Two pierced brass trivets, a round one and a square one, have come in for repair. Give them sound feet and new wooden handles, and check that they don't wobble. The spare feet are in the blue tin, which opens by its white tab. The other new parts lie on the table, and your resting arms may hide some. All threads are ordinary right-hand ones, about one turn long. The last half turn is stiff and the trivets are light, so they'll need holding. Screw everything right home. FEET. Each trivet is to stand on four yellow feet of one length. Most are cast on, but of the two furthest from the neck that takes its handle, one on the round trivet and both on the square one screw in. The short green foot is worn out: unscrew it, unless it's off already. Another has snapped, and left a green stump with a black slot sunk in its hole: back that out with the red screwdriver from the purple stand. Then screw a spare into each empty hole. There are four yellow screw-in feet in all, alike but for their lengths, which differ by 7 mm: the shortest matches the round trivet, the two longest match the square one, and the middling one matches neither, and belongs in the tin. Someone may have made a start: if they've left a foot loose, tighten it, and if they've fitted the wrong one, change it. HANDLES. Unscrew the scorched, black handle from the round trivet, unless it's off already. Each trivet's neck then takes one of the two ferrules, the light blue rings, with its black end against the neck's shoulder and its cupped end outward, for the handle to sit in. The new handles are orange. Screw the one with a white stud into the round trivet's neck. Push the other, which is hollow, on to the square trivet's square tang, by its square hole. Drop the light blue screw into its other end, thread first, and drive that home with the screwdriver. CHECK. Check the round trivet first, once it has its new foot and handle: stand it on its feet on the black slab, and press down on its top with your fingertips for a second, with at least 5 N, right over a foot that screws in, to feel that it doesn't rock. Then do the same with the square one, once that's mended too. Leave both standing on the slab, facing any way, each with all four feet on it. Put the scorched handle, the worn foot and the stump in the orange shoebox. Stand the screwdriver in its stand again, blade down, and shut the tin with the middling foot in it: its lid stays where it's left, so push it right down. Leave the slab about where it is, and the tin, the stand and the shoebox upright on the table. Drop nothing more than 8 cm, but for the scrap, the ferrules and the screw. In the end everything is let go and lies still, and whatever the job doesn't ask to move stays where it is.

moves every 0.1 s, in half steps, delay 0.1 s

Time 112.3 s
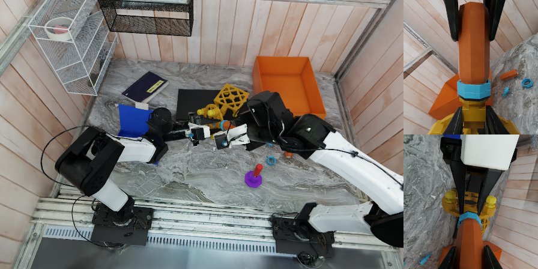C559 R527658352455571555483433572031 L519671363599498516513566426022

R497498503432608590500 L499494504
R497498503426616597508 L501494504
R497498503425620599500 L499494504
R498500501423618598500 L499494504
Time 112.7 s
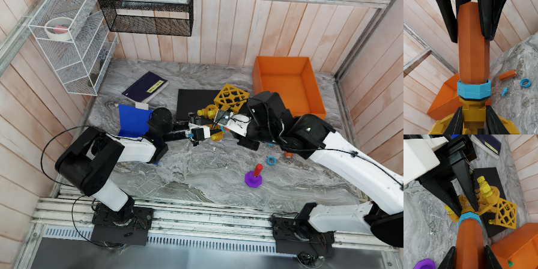C559 R526657353455570555547466581030 L519670363599498516514566426022

R498502501423618598500 L499496504
R498502501423618598500
R496502499423616598500
R496502499423614598500
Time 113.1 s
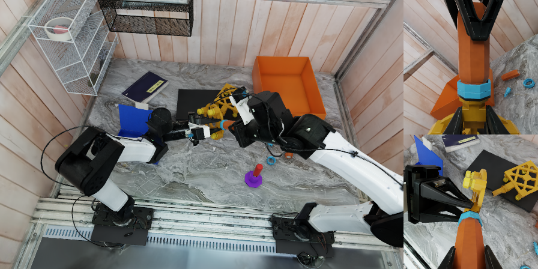C559 R527657353455570556588521543030 L518669364598497517515567427022

R496504499423616598500
R496504499421616600500
R496504499421616598500
R498504501444584569508 L501504498
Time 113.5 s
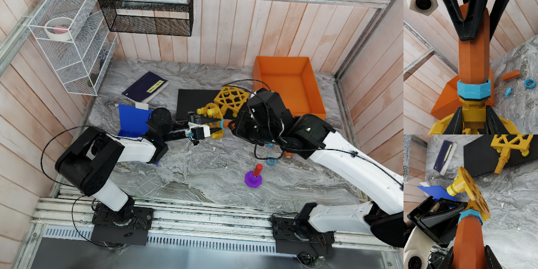C559 R526657353455570555574564480031 L518669364598497518515566427022

R496502499464554544500
R498500499481530523500
R498500499490518514500
R499500502496510507500
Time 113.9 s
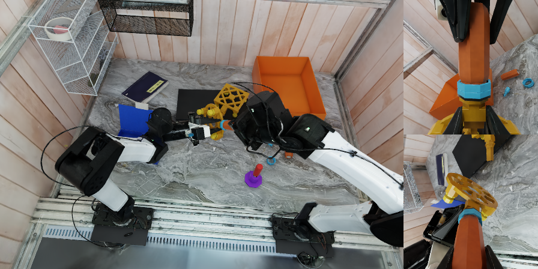C559 R526657353455570555556570456031 L518670364598498518515566427022

R499500502497506503500
R499500502479534527500
R499500502459564553500
R499500502464558546500
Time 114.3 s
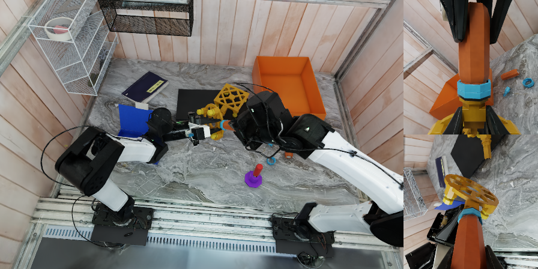C559 R526657353455570555541571443030 L518670364598498517515567427022

R501500502476538531500
R503500503490518514500
R503500503496510507500
R501500502497506503500
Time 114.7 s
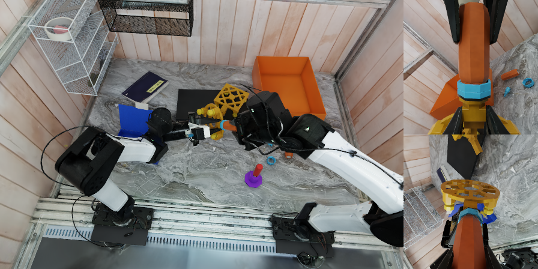C559 R526657353454570555523569432030 L518670364598497517514567427022

hold
hold
hold
R500500500501500498519
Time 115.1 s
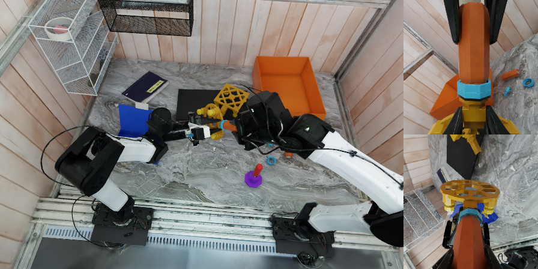C559 R526657353454570555521569430030 L518670364599497517514567427022

R500500500501500498519
R502500501503498497511
R501500502504498495500 L502506501
R502498501504496495500 L502508501
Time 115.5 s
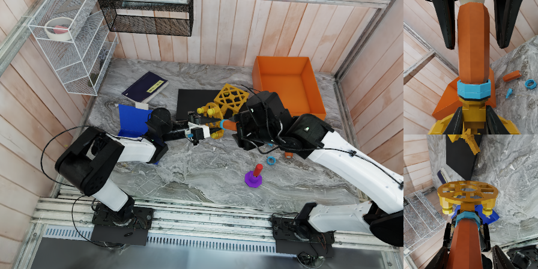C559 R526658354455570556518568429048 L518669364598496517515568428022

R502498501503496497500 L502508501
R500498500526462468500 L502508501
R501498498547428441500 L502508501
R501498498566402417500 L502508501
